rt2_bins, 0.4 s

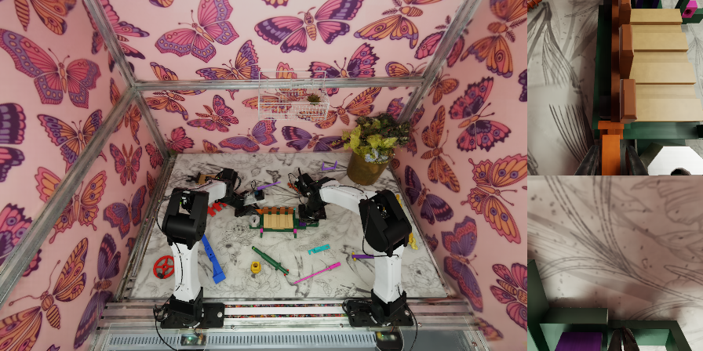R 328 -116 21, 0 3 -100, 1 -100 -3, 0. L 376 102 36, -1 -70 -71, -100 3 -1, 25. Camera -120 61 885, 63 1 -78, -1 -100 -2

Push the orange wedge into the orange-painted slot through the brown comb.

0 128 128 128 128 128 128 255 127 153 152 128 129 128 190
